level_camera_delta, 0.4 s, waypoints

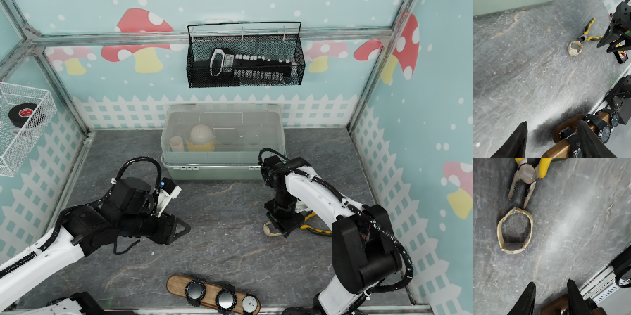R 131 776 350, 3 99 -15, 54 -14 -83, 31. L -152 690 320, 61 74 29, 75 -41 -52, 51. Camera 886, 0 78 62, 100 0 0

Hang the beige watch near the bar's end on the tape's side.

R520518538503509516499 L510476536483461488499
